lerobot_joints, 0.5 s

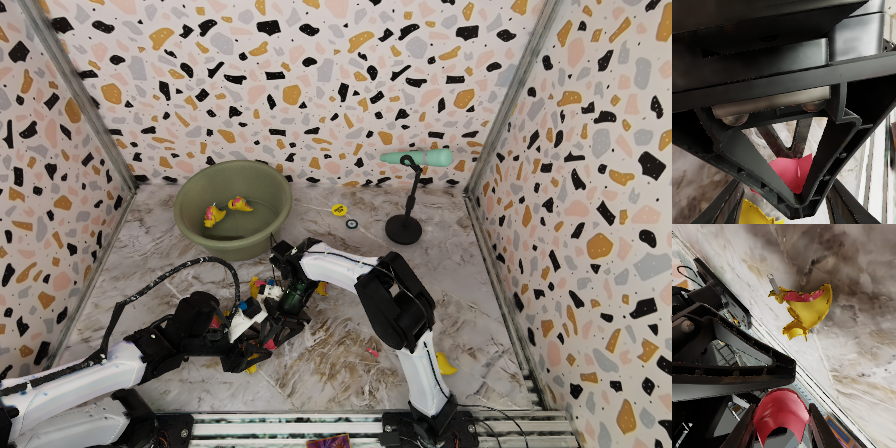R joints 46 118 86 -64 -52 16, 162 46 92, -60 50 -62, 18 -68 -71, 36. L joints -40 59 21 -5 28 3, 157 65 84, 19 -77 -60, -87 -42 27, 57. Camera -161 -72 876, 65 -4 -76, -2 -100 3
{"right_j1.pos": 45.5, "right_j2.pos": 118.4, "right_j3.pos": 86.4, "right_j4.pos": -64.4, "right_j5.pos": -51.7, "right_j6.pos": 16.4, "right_grip.pos": 39, "left_j1.pos": -40.3, "left_j2.pos": 59.5, "left_j3.pos": 20.9, "left_j4.pos": -4.5, "left_j5.pos": 27.9, "left_j6.pos": 3.4, "left_grip.pos": 61}

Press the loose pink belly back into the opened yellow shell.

{"right_j1.pos": 45.5, "right_j2.pos": 118.4, "right_j3.pos": 86.4, "right_j4.pos": -64.4, "right_j5.pos": -51.6, "right_j6.pos": 16.5, "right_grip.pos": 0, "left_j1.pos": -40.4, "left_j2.pos": 59.2, "left_j3.pos": 21.1, "left_j4.pos": -4.4, "left_j5.pos": 27.7, "left_j6.pos": 3.3, "left_grip.pos": 61}
